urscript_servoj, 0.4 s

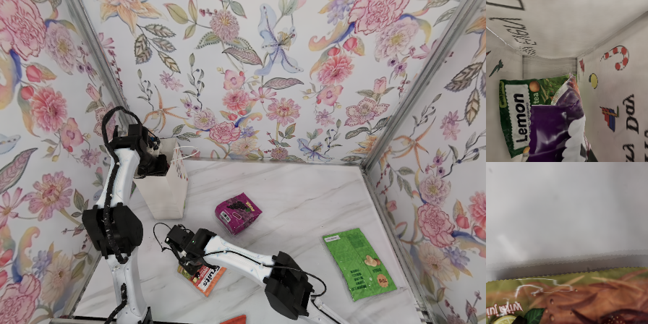R joints 66 148 133 -59 4 10, 234 206 18, 17 23 -96, 82 -57 1, 52. L joints 11 130 136 -75 12 1, 507 366 181, 39 -13 -91, 10 -98 18, 31. Camera -44 23 834, 69 3 -72, 5 -100 0
servoj([1.1604, 2.5759, 2.3186, -1.0317, 0.0620, 0.1831]) # right
rq_move(115) # right
servoj([0.1851, 2.2689, 2.3663, -1.3040, 0.2016, 0.0174]) # left
rq_move(171) # left

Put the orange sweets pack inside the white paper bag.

servoj([1.1603, 2.5714, 2.3163, -1.0268, 0.0597, 0.1833]) # right
rq_move(129) # right
servoj([0.1910, 2.2671, 2.2493, -1.2405, 0.2090, 0.0402]) # left
rq_move(178) # left
